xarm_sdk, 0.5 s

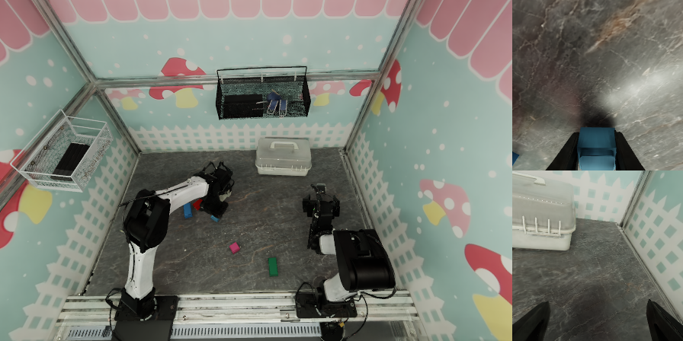R 374 -344 105, 91 -28 -32, -22 -95 21, 92. L 347 99 25, 0 1 -100, -48 -87 -1, 31. Camera -100 -79 898, 62 0 -79, -1 -100 -1
right.set_servo_cartesian([374.3, -344.0, 105.3, 146.9, -67.5, 18.3])
right.set_gripper_position(850)
left.set_servo_cartesian([347.4, 99.2, 25.1, -179.5, 0.4, -29.0])
left.set_gripper_position(286)

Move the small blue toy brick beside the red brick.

right.set_servo_cartesian([374.4, -344.0, 105.4, 146.9, -67.5, 18.3])
left.set_servo_cartesian([352.6, 97.4, 18.4, -179.9, -0.5, -29.3])
left.set_gripper_position(0)
